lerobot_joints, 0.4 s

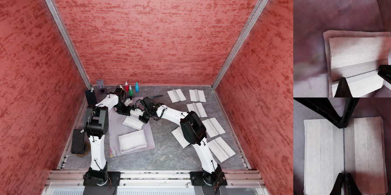R joints 43 131 102 -32 -13 -21, 380 95 33, 20 47 -86, 92 -39 0, 7. L joints -8 123 92 -53 22 11, 414 182 34, 4 -39 -92, -36 -87 35, 0. Camera -118 62 891, 63 -1 -77, 0 -100 1
{"right_j1.pos": 43.2, "right_j2.pos": 131.2, "right_j3.pos": 102.2, "right_j4.pos": -32.1, "right_j5.pos": -12.7, "right_j6.pos": -20.7, "right_grip.pos": 7, "left_j1.pos": -7.8, "left_j2.pos": 122.8, "left_j3.pos": 92.0, "left_j4.pos": -53.2, "left_j5.pos": 22.0, "left_j6.pos": 11.1, "left_grip.pos": 0}

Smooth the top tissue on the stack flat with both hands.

{"right_j1.pos": 43.3, "right_j2.pos": 132.7, "right_j3.pos": 101.6, "right_j4.pos": -31.6, "right_j5.pos": -12.2, "right_j6.pos": -20.8, "right_grip.pos": 6, "left_j1.pos": -7.8, "left_j2.pos": 124.8, "left_j3.pos": 90.8, "left_j4.pos": -51.1, "left_j5.pos": 21.8, "left_j6.pos": 11.3, "left_grip.pos": 0}
